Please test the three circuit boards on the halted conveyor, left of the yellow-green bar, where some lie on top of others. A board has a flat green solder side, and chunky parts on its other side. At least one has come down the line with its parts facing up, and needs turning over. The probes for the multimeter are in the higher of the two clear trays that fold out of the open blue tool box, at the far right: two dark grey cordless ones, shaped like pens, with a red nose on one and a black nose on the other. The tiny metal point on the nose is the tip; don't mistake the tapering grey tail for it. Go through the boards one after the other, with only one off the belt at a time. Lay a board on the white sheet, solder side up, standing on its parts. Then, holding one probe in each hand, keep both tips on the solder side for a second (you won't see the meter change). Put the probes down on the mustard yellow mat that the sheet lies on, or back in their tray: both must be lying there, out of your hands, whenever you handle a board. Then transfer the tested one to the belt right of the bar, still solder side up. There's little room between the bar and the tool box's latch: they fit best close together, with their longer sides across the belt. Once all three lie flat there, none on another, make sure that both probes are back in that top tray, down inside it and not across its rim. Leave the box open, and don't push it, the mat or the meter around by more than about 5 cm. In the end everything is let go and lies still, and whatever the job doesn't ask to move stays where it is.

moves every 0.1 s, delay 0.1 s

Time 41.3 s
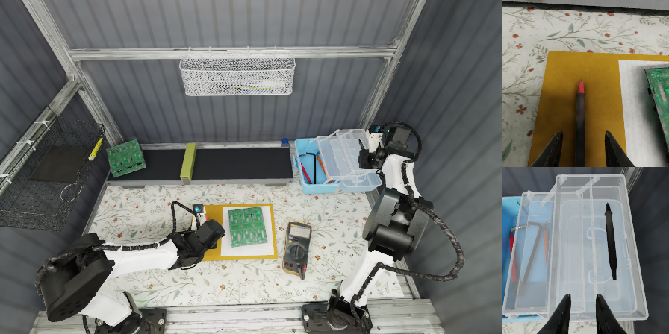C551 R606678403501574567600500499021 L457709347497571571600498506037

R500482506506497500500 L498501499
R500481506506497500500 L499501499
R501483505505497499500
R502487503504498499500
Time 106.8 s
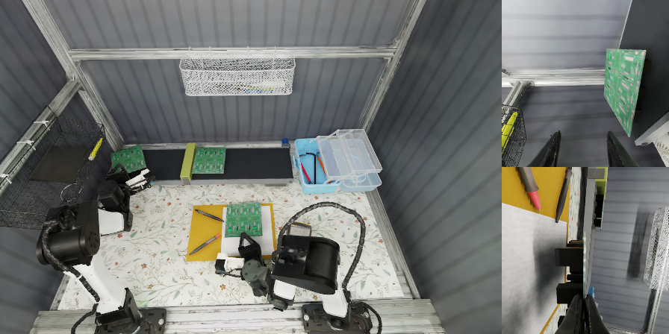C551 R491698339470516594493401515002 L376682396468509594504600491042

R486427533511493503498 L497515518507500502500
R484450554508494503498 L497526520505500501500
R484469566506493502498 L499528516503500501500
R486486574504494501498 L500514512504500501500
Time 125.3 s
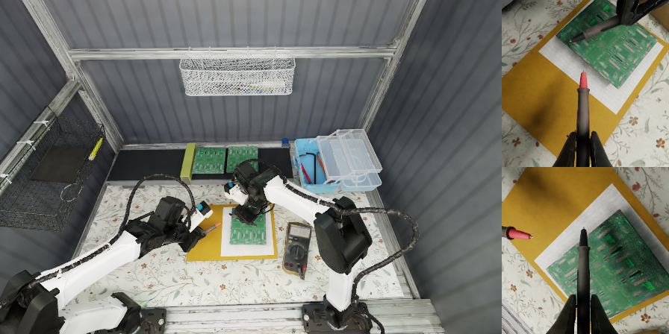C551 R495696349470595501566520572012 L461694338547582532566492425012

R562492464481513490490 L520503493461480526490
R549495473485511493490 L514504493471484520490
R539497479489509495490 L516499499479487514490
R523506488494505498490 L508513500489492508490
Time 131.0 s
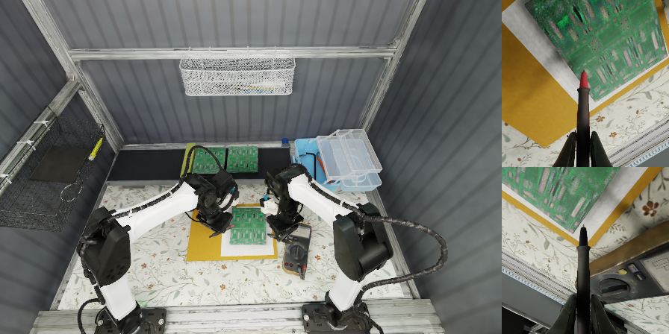C551 R523695331490596472582524552012 L474695339517599497582484445012

R474479536519501514490 L509477511506500494490
R473479537519501515490 L510477513507500493490
R473479539520501515490 L511477514507500493490
R474481537519501515490 L510479512507500494490
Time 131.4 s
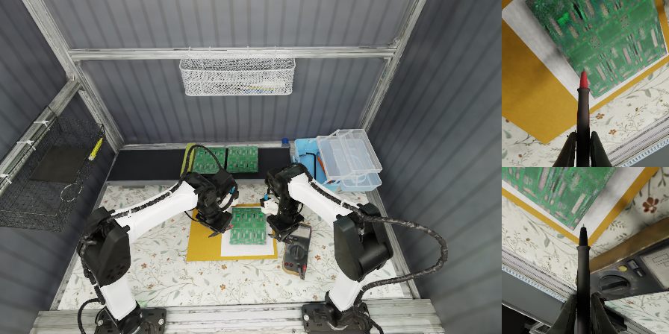C551 R523694332490596473582523552012 L474694340516599496582484445012

R477486531516501513490 L507485508505500495490
R482493524512500510490 L503490505504500496490
R486499519509500506490 L502494504503500497490
R490501516507500504490 L502497503
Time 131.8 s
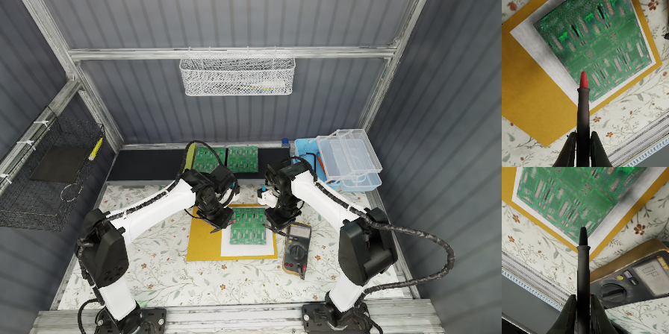C551 R519690336482597483580525554012 L476690342520598501582484445012

R493501513505500503490
R495501509504500502490
R498501505
R500501502 L500502499
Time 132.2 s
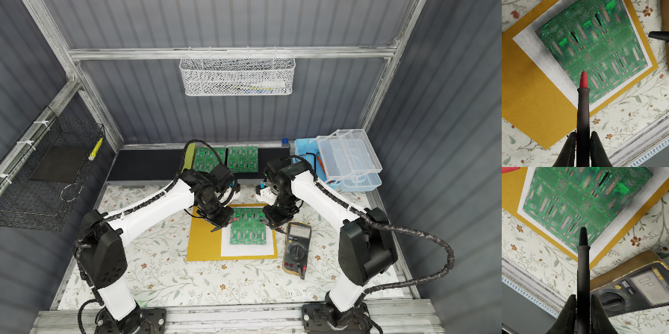C551 R517690340478597487580525555012 L476689342522598502581483444012

L500502498
R501501499 L500502498
R501501499 L499502499
R501501499 L499502499
R501501499 L499502498
R501501499 L499502498
R501501499 L499502498
R501501499
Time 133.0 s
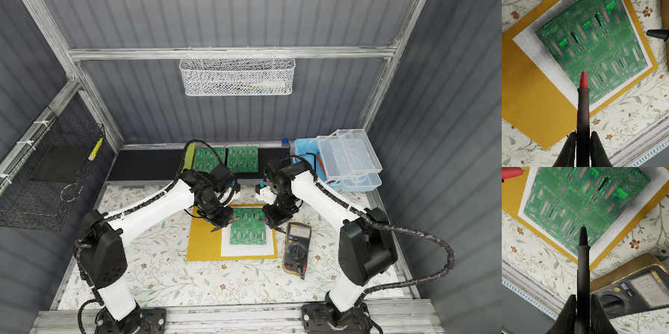C551 R517690340478597488579525556012 L476689342522598502581483444012

R501501499
R501501499
R501501499
R511495519509502500490 L494506517512485500490
R522490539519505501490 L488512534524470499490
R537479560530510502490 L475515540533456500490
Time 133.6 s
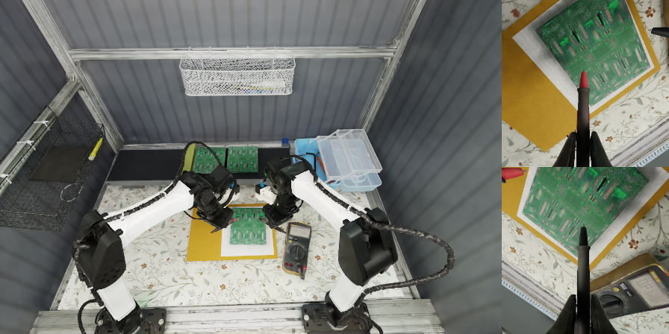C551 R518690342478597490580523555012 L475692342521598506584485448012

R547468572537513504490 L471510543540448498490
R553463574539514504490 L469507539541446498490
R553463574539514504490 L469505536540447497490
R554467570536513503490 L472504531536452497490
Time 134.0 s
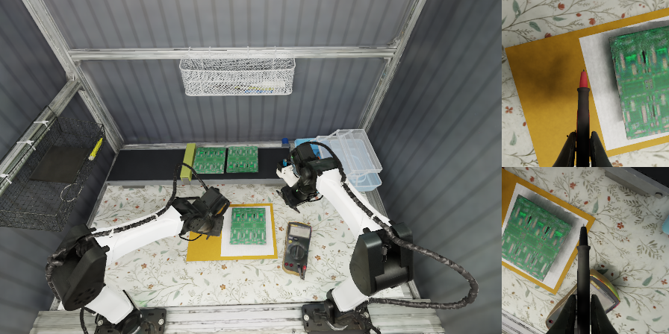C551 R533681361476594525588511545012 L464701347507591540599500484012

R556467567534513503490 L473505526531458498490
R560469561529511502490 L480503521526466498490
R561470556526510502490 L485506518521473498490
R565475551520509501490 L492517513513483499490
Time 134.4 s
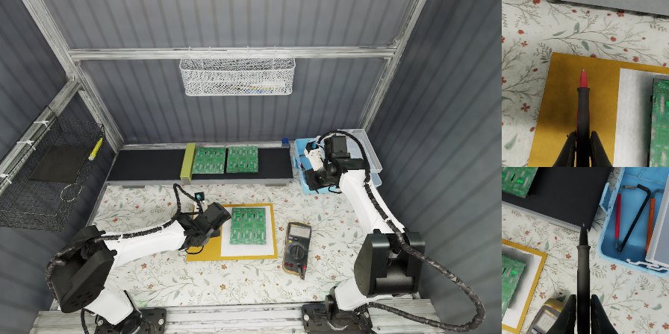C551 R554674378482584552595503530012 L458704351490579561598498519012

R567479550515508501490 L497525509508490500490
R571480548511507500490 L498526507505494502490
R574481543509507499490 L497523505504496503490
R575483540507506499490 L496517504504497503490
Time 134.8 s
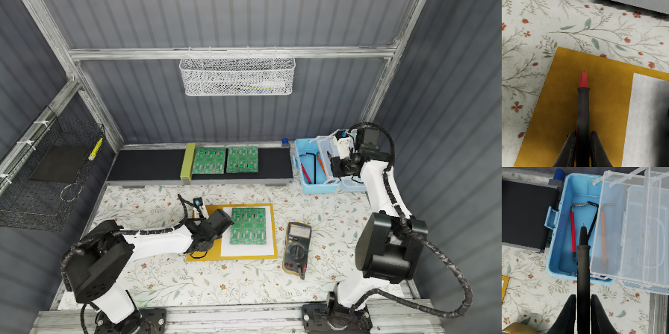C551 R578672391489579560599502516012 L457712352486577563596496527012

R575486536505507499490 L495513504504497503490
R569493539505506499490 L494511503503497504490
R563500541504505499490 L494510502502498505490
R546509542503502499490 L494508502502498506490
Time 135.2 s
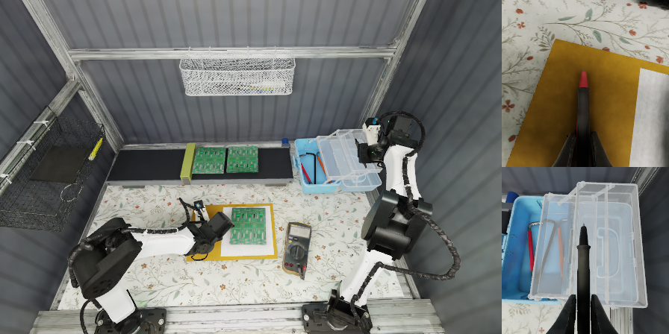C551 R603670403497577563600501505012 L457715352486577563596496527012

R532515542503500499490 L493506502502498505490
R519516533503498500490 L494504502502498505490
R513513527503498500490 L494503502502498505490
R508503517504498499490 L494503502502498505490
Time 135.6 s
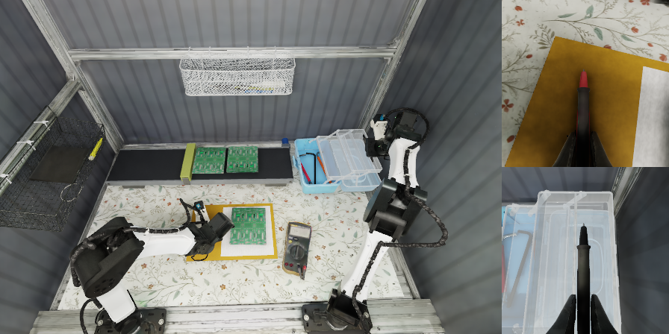C551 R614677414498578562600501502012 L457716352485577562596496527012

R506495511504498498490 L494503502502498505490
R506499512506498497490 L495503502502498504490
R508506518509498496490 L496501502502498503490
R508514518508499497490 L498500502
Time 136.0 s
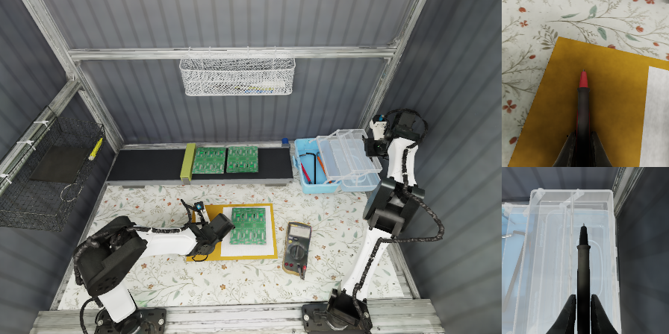C551 R615679416498578562600501503012 L456717352482576563596499528012

R507521515506499498490 L499499502
R506517513505499499490
R505512511505499499490
R505508510504499499490
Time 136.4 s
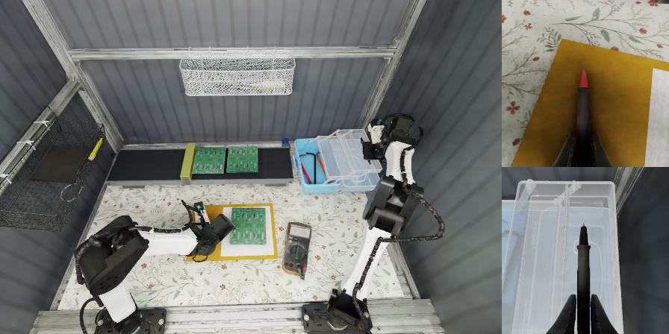C551 R616685418498578563600501503012 L455717352480575564596501529012

R505507507503500499490
R504505507503500499490
R504502507504500499490
R505501507504500499490
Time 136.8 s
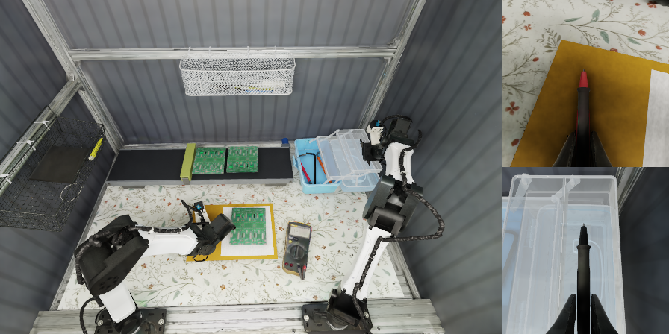C551 R616687418498578562600501503012 L456717352481575564596500529012

R504501507504500499490
R504501507504500499490
R504501507504500499490
R504501506503500499490
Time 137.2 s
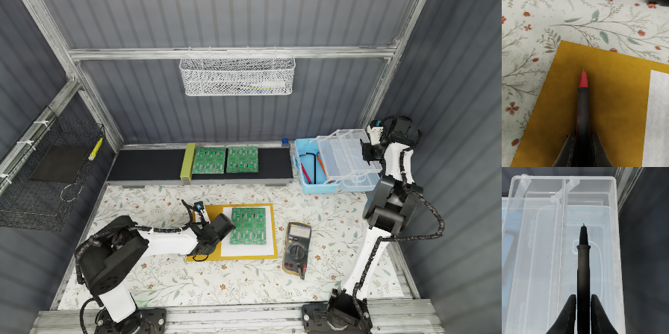C551 R616687419498578563600501503012 L456717352481575564596500529012

R503500505
R502500503
R501500501
R501499500
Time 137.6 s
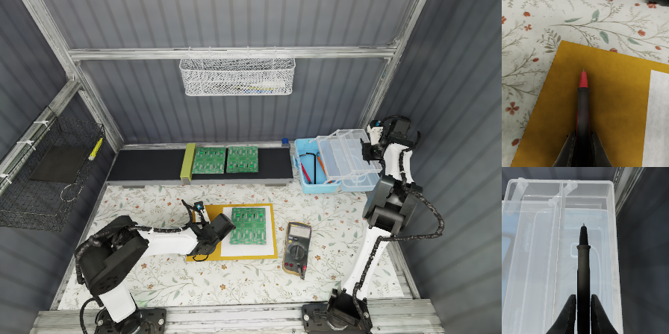C551 R616688420499576565600500503012 L456717352481575564596500529012

hold
hold
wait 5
R500500499500500500514 L500501499500501500515
R499500500500500500509 L500501499500501500515
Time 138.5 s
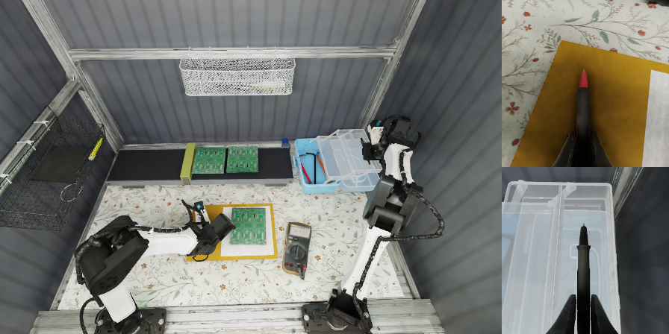C551 R617688420499576565600500503012 L456717352481575564596500529012

R499500500500500500507 L500501499500501500513
R500498500
hold
hold
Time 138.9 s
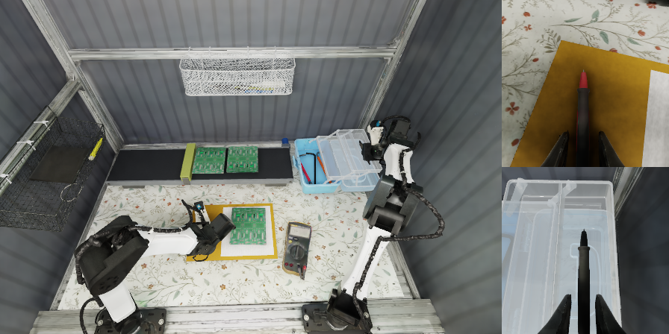C551 R617688420498576565600500503021 L456717352481575564596500529026

hold
R498487495499500501500 L494488491496500503500
R496476491497499502500 L488475483493501507500
R493460486500499502500 L490458481494510504500
